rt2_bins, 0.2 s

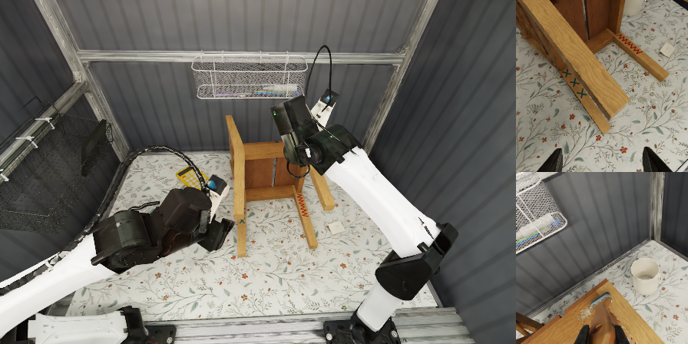R 398 -165 415, 86 -36 -37, -46 -85 -26, 18. L 204 71 291, 63 -43 -64, -56 -83 0, 58. Camera -121 -5 805, 68 -3 -73, -2 -100 2

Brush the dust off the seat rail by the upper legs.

0 127 128 119 129 127 128 255 128 128 128 128 128 128 97
